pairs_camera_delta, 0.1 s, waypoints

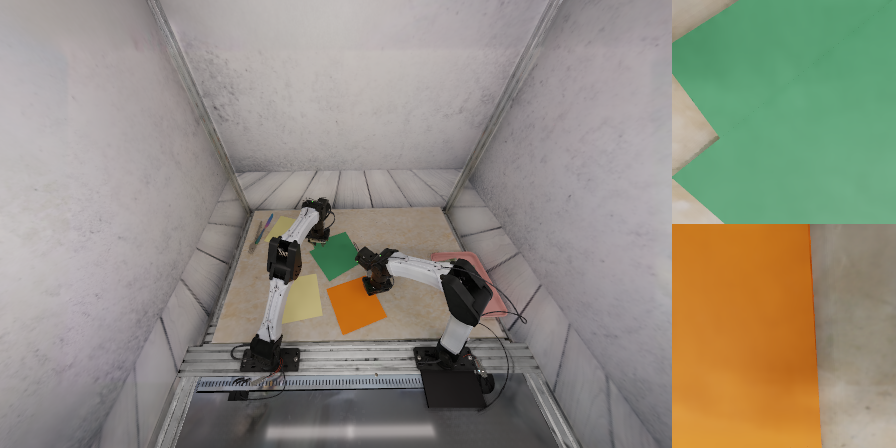R 157 278 870, -1 66 75, 97 -19 17, 39. L -80 94 998, 0 63 78, 99 11 -9, 32. Camera 880, -1 -67 -75

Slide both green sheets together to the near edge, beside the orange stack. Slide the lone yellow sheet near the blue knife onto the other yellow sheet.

R: position x=-14 y=-24 z=+0 rotation rx=-0.8 ry=+7.2 rz=+6.4 grip=+4 | L: position x=-20 y=-5 z=+9 rotation rx=-1.2 ry=+0.2 rz=+0.3 grip=-1
